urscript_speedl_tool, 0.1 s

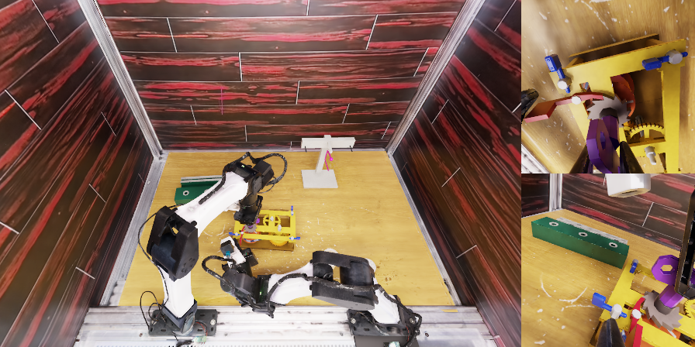R -90 782 340, -27 17 95, 92 -26 31, 0. L -41 745 402, 1 100 -1, 31 0 95, 18. Camera 885, -1 77 63, 100 1 0

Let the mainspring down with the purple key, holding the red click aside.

speedl(in_tool([0.000, 0.000, 0.000, 0.00, 0.00, 0.00]), a=5) # right
rq_move(255) # right
speedl(in_tool([0.001, 0.006, -0.005, -0.02, 0.03, 0.01]), a=5) # left
rq_move(90) # left
